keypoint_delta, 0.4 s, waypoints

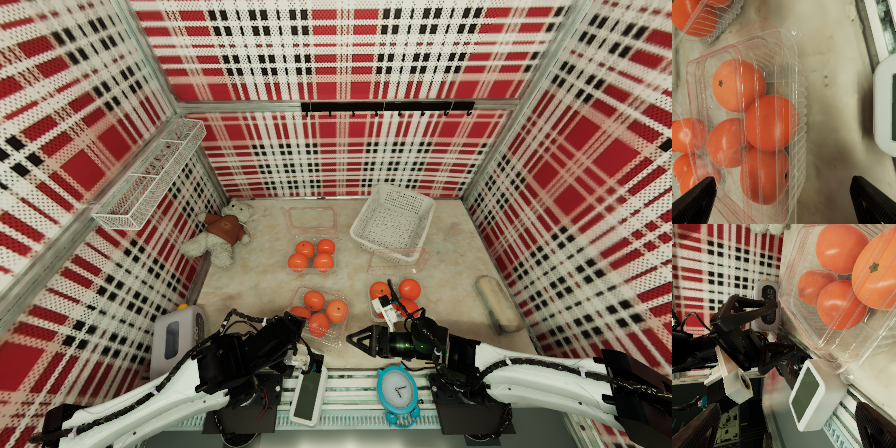R 53 651 144, -94 31 15, 33 93 14, 94. L -101 691 160, 43 80 41, -24 54 -81, 94. Camera 796, 0 77 64, 100 0 0

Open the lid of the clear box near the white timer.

R506509497500508513508507504 L507499501515493525495475517
